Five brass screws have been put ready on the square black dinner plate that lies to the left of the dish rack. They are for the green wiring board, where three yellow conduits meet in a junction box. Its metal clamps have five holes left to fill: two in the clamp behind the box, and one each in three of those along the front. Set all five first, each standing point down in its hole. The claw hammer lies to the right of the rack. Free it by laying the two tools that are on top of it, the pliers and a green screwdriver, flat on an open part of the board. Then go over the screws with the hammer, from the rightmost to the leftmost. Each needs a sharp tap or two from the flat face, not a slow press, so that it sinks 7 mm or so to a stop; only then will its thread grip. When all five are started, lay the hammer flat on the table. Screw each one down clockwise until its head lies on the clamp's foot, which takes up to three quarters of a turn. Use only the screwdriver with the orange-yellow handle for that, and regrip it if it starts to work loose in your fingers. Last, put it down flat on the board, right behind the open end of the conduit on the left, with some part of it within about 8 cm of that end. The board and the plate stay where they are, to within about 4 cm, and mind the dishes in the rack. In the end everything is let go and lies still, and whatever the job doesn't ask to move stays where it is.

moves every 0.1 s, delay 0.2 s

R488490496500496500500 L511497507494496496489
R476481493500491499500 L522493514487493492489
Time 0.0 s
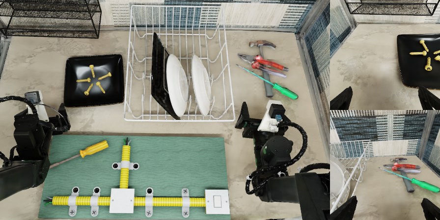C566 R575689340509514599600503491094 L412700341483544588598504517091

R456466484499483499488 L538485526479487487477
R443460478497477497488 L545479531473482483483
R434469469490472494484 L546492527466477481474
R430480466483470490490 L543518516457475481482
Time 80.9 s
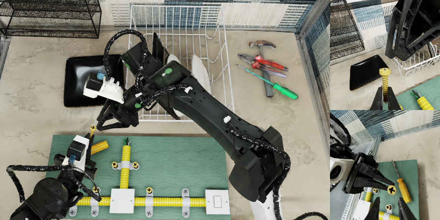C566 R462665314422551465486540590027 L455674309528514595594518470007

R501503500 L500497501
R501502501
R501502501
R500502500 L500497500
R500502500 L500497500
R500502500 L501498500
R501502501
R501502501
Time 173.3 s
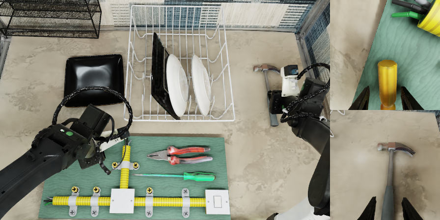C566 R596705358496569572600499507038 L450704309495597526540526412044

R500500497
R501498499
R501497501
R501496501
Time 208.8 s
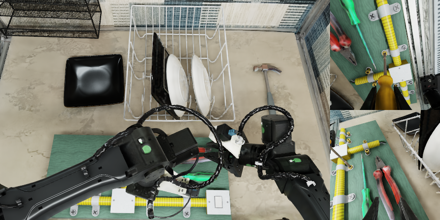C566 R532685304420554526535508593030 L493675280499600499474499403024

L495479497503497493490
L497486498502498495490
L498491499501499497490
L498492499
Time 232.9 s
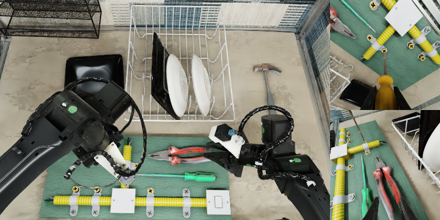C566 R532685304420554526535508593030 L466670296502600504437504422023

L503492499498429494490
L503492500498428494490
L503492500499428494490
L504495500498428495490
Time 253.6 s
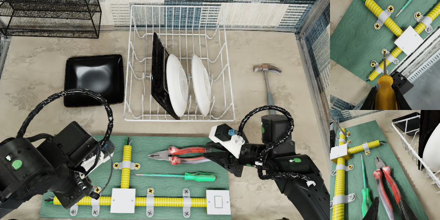C566 R532685304420554526535508593030 L454669277505600505567500426024

hold
L500497500
L500495500
L500495499
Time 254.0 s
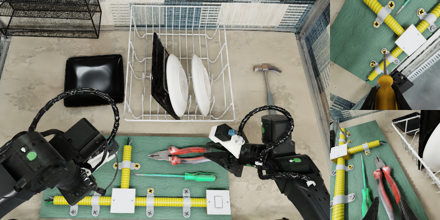C566 R532685304420554526535508593030 L455670278503600503567500426024

L500495499
L500495500
L500495500
L500495500
L500495500
L500496500
L500497500
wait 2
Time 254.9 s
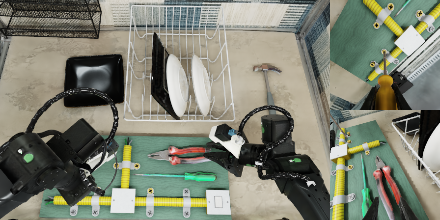C566 R532685304420554526535508593030 L455669278505600504567500426024

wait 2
L501504501498501502490
L502507502496501503490
L503510503495501504490
L503512503494501505490
L502512503495500505490
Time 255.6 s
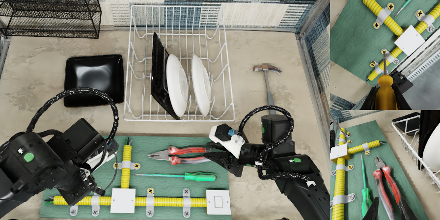C566 R532685304420554526535508593030 L455670278503600502567500426024

L502511503495500505490
L501508502497500503490
L501506501497501502490
L500503501
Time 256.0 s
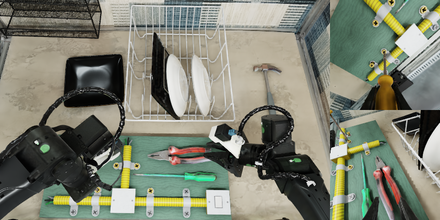C566 R532685304420554526535508593030 L456673279499600498567499426024

L500503501
L500503501
L500503501
L500503501
L500502500
hold
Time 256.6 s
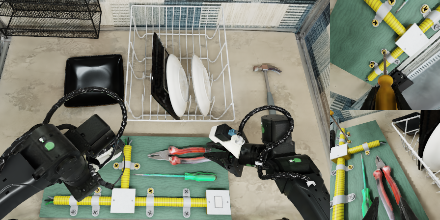C566 R532685304420554526535508593030 L456673279498600497566499425024

L500502499
L500502499
hold
hold
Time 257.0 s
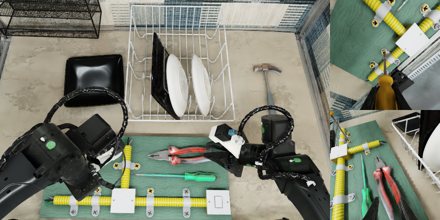C566 R532685304420554526535508593030 L456673279498600497566499425024

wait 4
L499504499501502499490
L499508499502505498490
L498508499502512498490
L498503499502519498490
L498503500501529499490
L499503500501536499490
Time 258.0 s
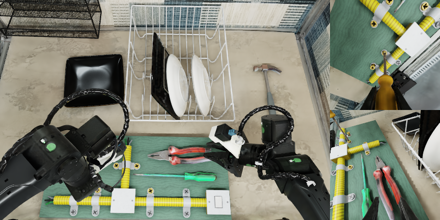C566 R532685304420554526535508593030 L456674279499600498557499417024

L499504500501547499490
L499504500501555499490
L499504501501560499490
L500504501501563499490
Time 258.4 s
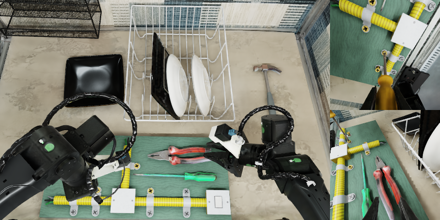C566 R532685304420554526535508593030 L455675279499600499524499403024

L500504501501564499490
L500504501501565499490
L500503500501548499490
L500503500500531500490
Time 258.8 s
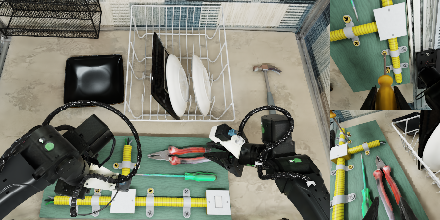C566 R532685304420554526535508593030 L455675280499600499460499408023

L500502498500494500490
L500501498499466500490
L499495497501466498490
L498489496503475496490
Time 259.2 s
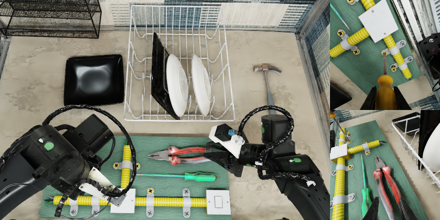C566 R532685304420554526535508593030 L455675280500600499458499409023

L496483495506486493490
L494477493509492491490
L495480495508495492490
L497486496506497495490
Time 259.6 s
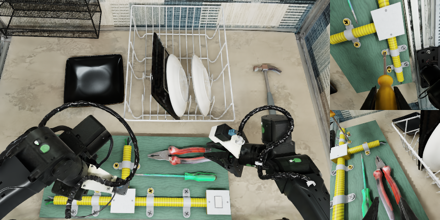C566 R532685304420554526535508593030 L454672279503600503476503403023

L499493499503498498490
L500495501502498498490
L500495501502498498490
L500495501502498498490
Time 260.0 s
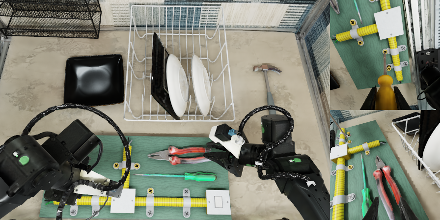C566 R532685304420554526535508593030 L454670278506600506477507403023

L500495501503499499490
L500495501503499499490
L500496501
L500497502
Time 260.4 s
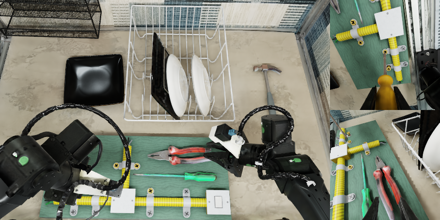C566 R532685304420554526535508593030 L453670278507600506479508403024

L500498502
L500499502
hold
hold
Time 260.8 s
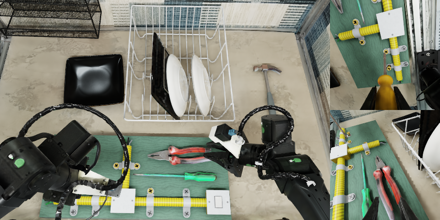C566 R532685304420554526535508593030 L453669278507599508480509402024

hold
L496494498502492496490
L492489496504483492490
L488489496502463490490
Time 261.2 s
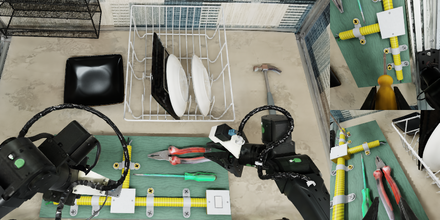C566 R532685304420554526535508593030 L453668278508599510482511402024

L486494496497448490490
L484502497491436491490
L485506497489430491490
L484507496488428490490
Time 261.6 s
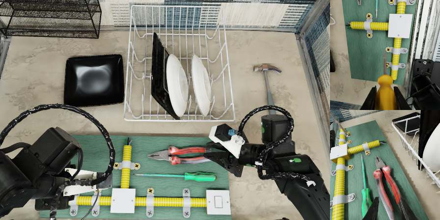C566 R532685304420554526535508593030 L449664277513598516529512405024

L483508494488427489490
L482509494488426489490
L484510493488426488490
L486510494488426488490
